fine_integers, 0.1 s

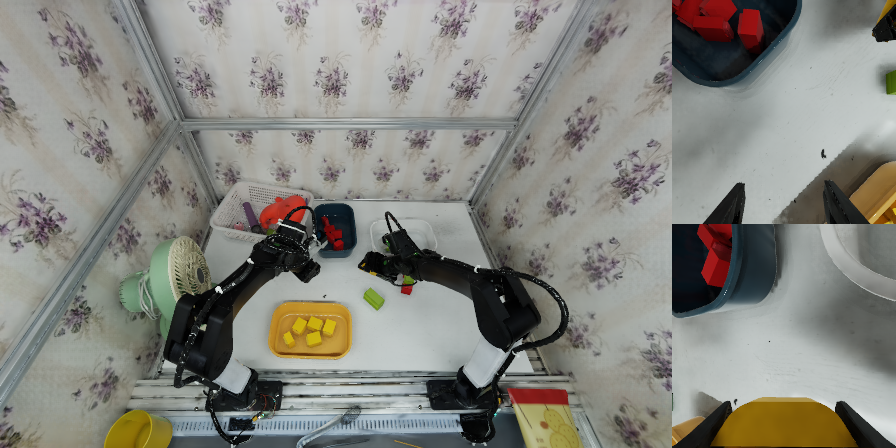R 362 -63 70, 35 52 -78, -5 -82 -57, 68. L 338 132 127, 35 -36 -86, -71 -70 0, 50. Camera -123 64 889, 64 -1 -77, -1 -100 1
36232,-6320,7031,-25098,2018,-4357,6835,33758,13190,12683,26317,-11035,7089,5024

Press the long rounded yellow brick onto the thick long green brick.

36437,-7217,10336,-23725,4691,-3314,2724,33755,13190,12691,26319,-11039,7072,5046
